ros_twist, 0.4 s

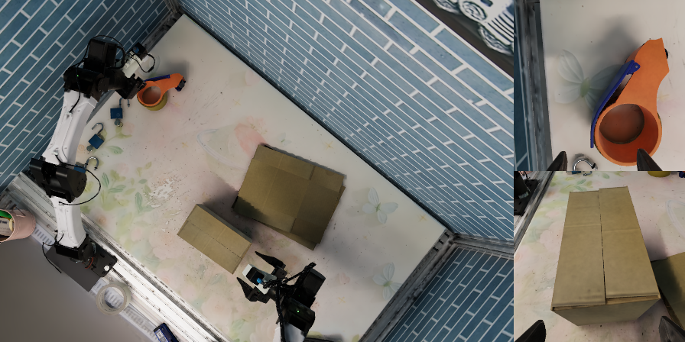R 294 -124 156, -6 85 -52, 100 4 -5, 82. L 513 482 125, 39 -5 -92, -8 -100 2, 51. Camera 445 -27 1355, 6 5 -100, 62 -79 0

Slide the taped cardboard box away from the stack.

right_twist: {linear: {x: 0.022, y: -0.011, z: -0.026}, angular: {x: 0.03, y: -0.07, z: -0.05}}
right_gripper: {position: 0.056}
left_twist: {linear: {x: -0.065, y: -0.131, z: -0.001}, angular: {x: -0.13, y: -0.26, z: -0.62}}
left_gripper: {position: 0.052}
